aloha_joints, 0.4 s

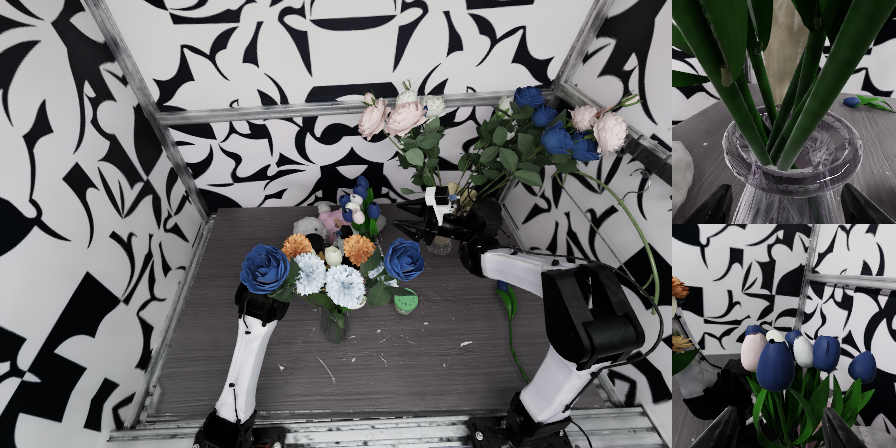R joints 9 103 61 52 -62 1, 421 -89 295, 33 94 7, 93 -33 14, 50. L joints -20 143 80 66 54 -3, 473 -30 96, 24 -97 -2, -97 -24 2, 66. Camera -75 68 824, 67 0 -74, -4 -100 -3
[-0.355, 2.495, 1.390, 1.156, 0.946, -0.057, 0.71, 0.155, 1.797, 1.062, 0.900, -1.089, 0.010, 0.54]

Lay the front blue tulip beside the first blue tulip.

[-0.355, 2.495, 1.390, 1.156, 0.946, -0.057, 0.68, 0.188, 1.809, 1.085, 0.874, -1.056, -0.016, 0.50]
